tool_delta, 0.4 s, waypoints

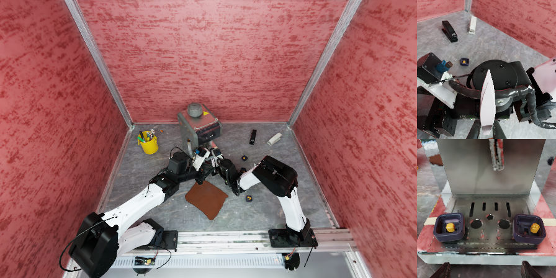R 23 816 530, -50 32 80, 85 -1 53, 56. L 20 664 388, 81 38 44, 55 -24 -80, 8. Camera 870, 1 77 64, 100 -1 0

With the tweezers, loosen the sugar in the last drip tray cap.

R516467497515504496501 L500500500500500500492
